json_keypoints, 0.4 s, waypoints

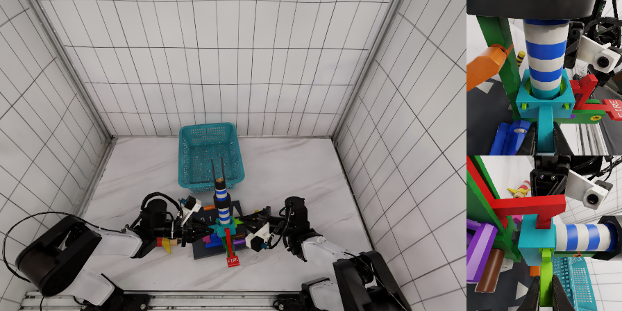R 229 -96 131, 26 93 -25, 50 10 86, 11. L 204 16 120, 6 -97 -22, -84 -17 51, 14. Camera -123 -60 886, 65 0 -76, 0 -100 0
{"right": {"points": [198.2, -208.1, 161.7, 221.2, -97.8, 117.6, 236.9, -94.7, 144.7]}, "left": {"points": [196.6, 133.0, 146.7, 189.8, 13.4, 128.3, 218.4, 19.2, 111.1]}}

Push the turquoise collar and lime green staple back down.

{"right": {"points": [182.5, -210.5, 135.1, 202.0, -100.7, 89.7, 213.8, -98.1, 105.6]}, "left": {"points": [180.3, 135.6, 122.6, 174.6, 18.8, 93.6, 190.5, 22.6, 82.1]}}
